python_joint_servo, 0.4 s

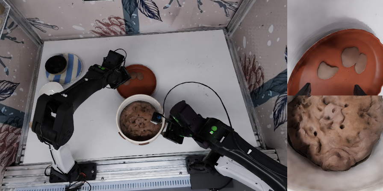R joints 45 57 43 -47 -10 -19, 151 -110 136, 21 47 -86, 92 -40 0, 48. L joints -27 118 87 -33 4 -54, 426 65 60, 35 -25 -90, 36 -85 38, 58. Camera 27 -23 840, 36 -1 -93, -6 -100 -1
right.servo_j([0.779, 0.990, 0.756, -0.829, -0.168, -0.335])
right.gripper.move(0.048)
left.servo_j([-0.477, 2.061, 1.514, -0.568, 0.061, -0.950])
left.gripper.move(0.058)

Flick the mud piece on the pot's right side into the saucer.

right.servo_j([0.734, 0.921, 0.738, -0.865, -0.209, -0.374])
right.gripper.move(0.032)
left.servo_j([-0.529, 1.670, 1.328, -0.692, 0.043, -0.920])
left.gripper.move(0.068)
